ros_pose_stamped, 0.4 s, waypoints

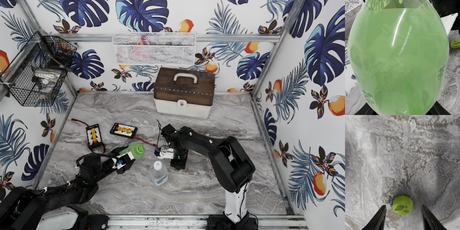R 265 -92 25, 0 0 -100, 98 -20 1, 51. L 271 123 118, 68 -69 -23, -68 -49 -54, 58. Camera -122 -60 885, 62 0 -78, 0 -100 0
right_pose: {position: {x: 0.2650, y: -0.0923, z: 0.0246}, orientation: {x: 0.775, y: 0.632, z: 0.001, w: 0.003}}
right_gripper: {position: 0.0512}
left_pose: {position: {x: 0.2707, y: 0.1231, z: 0.1180}, orientation: {x: 0.603, y: -0.500, z: 0.618, w: 0.061}}
left_gripper: {position: 0.0575}

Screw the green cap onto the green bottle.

right_pose: {position: {x: 0.2625, y: -0.0955, z: 0.0157}, orientation: {x: 0.776, y: 0.630, z: -0.009, w: 0.003}}
right_gripper: {position: 0.0521}
left_pose: {position: {x: 0.2708, y: 0.1230, z: 0.1182}, orientation: {x: 0.603, y: -0.500, z: 0.618, w: 0.061}}
left_gripper: {position: 0.0173}
